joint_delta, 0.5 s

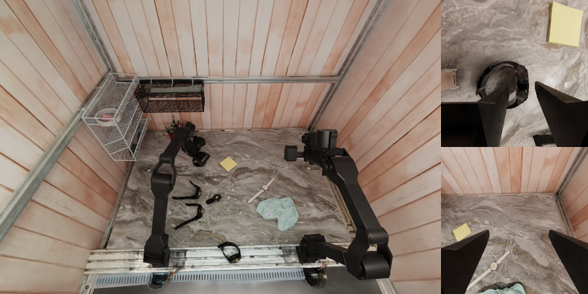R joints 2 70 74 -45 1 3, 351 -295 286, 76 1 -64, -1 -100 -3, 86. L joints -10 139 123 -69 20 32, 473 158 55, 3 -36 -93, -69 -68 24, 35. Camera -112 57 892, 63 -1 -78, -2 -100 0

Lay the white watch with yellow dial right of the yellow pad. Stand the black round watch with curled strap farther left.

R596551492444614662474 L449323319477486508513
